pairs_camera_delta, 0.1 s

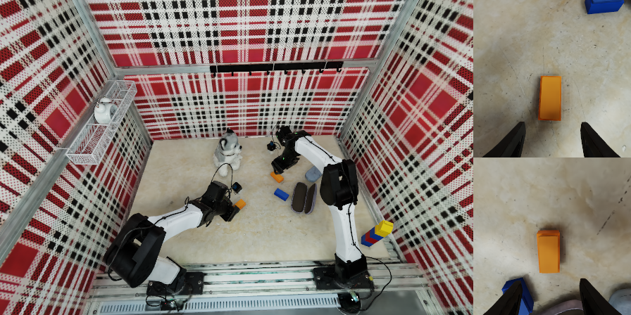R 216 57 993, -8 54 84, 81 -46 37, 56. L -17 212 886, 48 16 86, 70 53 -48, 58. Camera 881, -2 -65 -76

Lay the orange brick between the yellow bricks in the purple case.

R: grip=-1 | L: position x=-4 y=+0 z=+2 rotation rx=+1.1 ry=+0.3 rz=+0.3 grip=-1
